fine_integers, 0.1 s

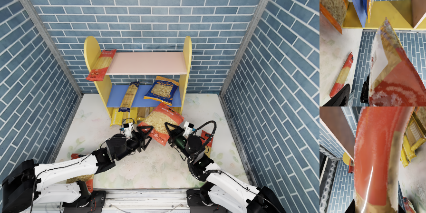R 273 -103 249, 79 61 0, -5 7 -100, 34. L 242 -24 243, 65 -75 -16, 13 -10 99, 73. Camera -123 -65 881, 64 -1 -77, -1 -100 0
27334,-10320,24860,-14086,7727,-6429,3385,24207,-2396,24322,16353,6378,5000,7294

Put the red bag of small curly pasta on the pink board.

27269,-10209,24785,-14125,7656,-6348,0,24335,-2324,24773,16139,6279,5087,3112
